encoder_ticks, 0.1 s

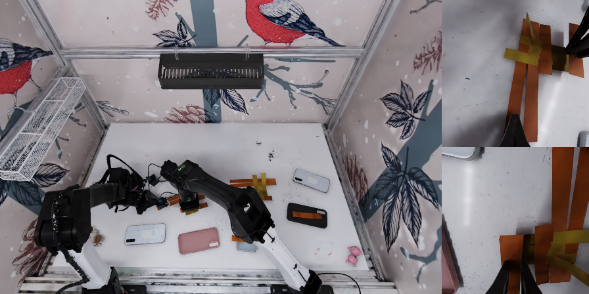R joints 52 141 127 -73 -1 -52, 299 79 36, 0 5 -100, 97 23 1, 16. L joints 6 105 49 -21 46 55, 330 210 16, 22 -69 -68, -86 -47 20, 0. Camera -103 -53 912, 62 1 -78, 0 -100 -1
2638,3651,3489,1214,2039,1456,16,2111,3239,2611,1814,2573,2678,0

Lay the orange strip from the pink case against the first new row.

2627,3682,3553,1179,2028,1398,11,2113,3245,2603,1811,2557,2677,0
